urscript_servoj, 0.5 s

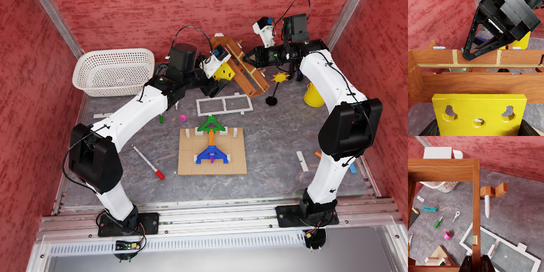R joints 8 109 103 -36 -38 2, 489 -131 260, 50 67 -54, 54 -73 -41, 7. L joints -33 100 87 -13 18 22, 412 -33 271, 54 -73 -42, -84 -50 -21, 71. Camera -133 34 831, 49 0 -87, -5 -100 -2
servoj([0.1339, 1.9024, 1.8064, -0.6328, -0.6584, 0.0290]) # right
rq_move(234) # right
servoj([-0.5819, 1.7473, 1.5214, -0.2246, 0.3130, 0.3869]) # left
rq_move(49) # left

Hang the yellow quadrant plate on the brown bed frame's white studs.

rq_move(255) # right
servoj([-0.5850, 1.7645, 1.5419, -0.2217, 0.3082, 0.3902]) # left
rq_move(166) # left
